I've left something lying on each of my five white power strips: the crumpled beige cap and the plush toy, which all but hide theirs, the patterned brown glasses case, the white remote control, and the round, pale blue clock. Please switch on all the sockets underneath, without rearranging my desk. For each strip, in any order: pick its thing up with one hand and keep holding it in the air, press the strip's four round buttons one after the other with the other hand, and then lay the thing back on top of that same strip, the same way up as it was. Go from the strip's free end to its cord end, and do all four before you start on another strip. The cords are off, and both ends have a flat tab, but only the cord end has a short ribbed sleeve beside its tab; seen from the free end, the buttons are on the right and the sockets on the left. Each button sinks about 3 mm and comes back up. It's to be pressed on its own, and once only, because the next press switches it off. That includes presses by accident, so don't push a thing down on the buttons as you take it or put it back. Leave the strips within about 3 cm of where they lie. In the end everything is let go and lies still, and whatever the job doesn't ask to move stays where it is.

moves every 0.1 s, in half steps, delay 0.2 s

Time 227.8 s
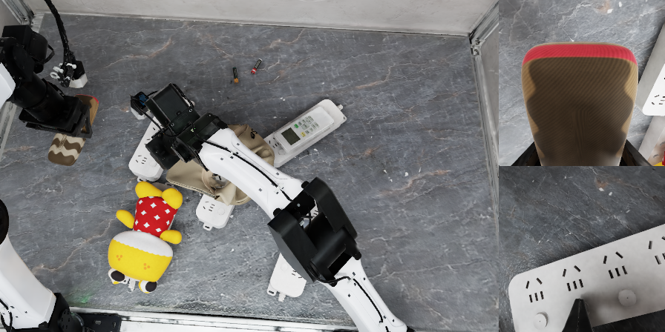C570 R450702334449582525563517576000 L409688337510600498597490477062

R502394527515504514500
R507396542517506515500
R512398558518508516500
R515398572519510519500
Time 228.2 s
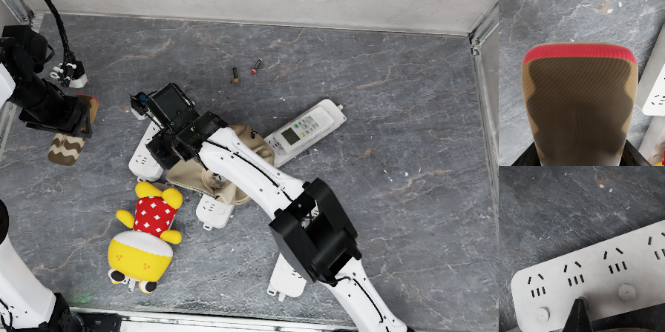C570 R451701333450583523563517575000 L409688337510600498597490477062

R506404571521510520500
R497418559520506517500
R487432541517502515500
R481436531515500514500
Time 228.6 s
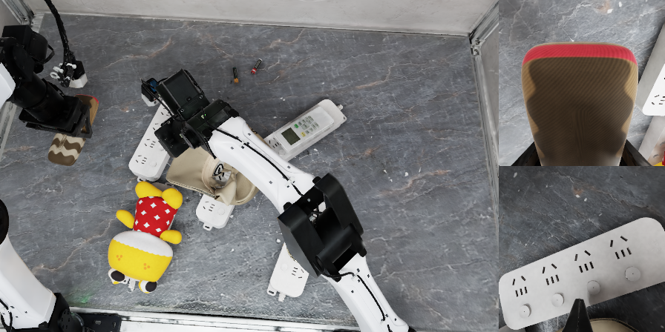C570 R456698340450583527567517572000 L409688337510600498597490477062

R480434525515500514500
R481430524517500515500
R480424525518500516500
R480424525518500516500
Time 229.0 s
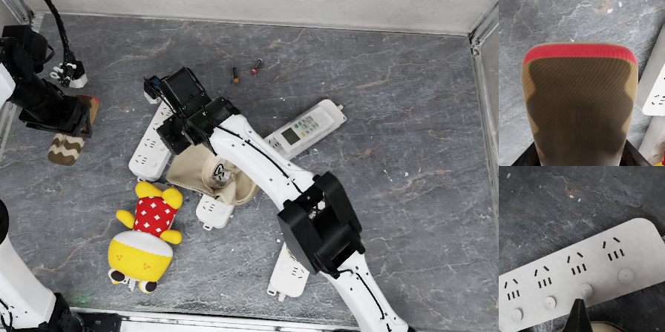C570 R456699341451583527568517572000 L409688337510600498597490477062

R480426525517500515500
R482432522515500514500
R488446516513500510500
R496466507508500507500
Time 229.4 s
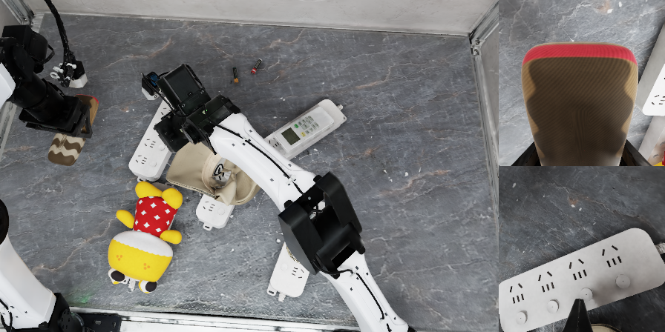C570 R454696343449581529567516572000 L409688337510600498597490477062

R500476500
R501478498
R504484498
R504496498
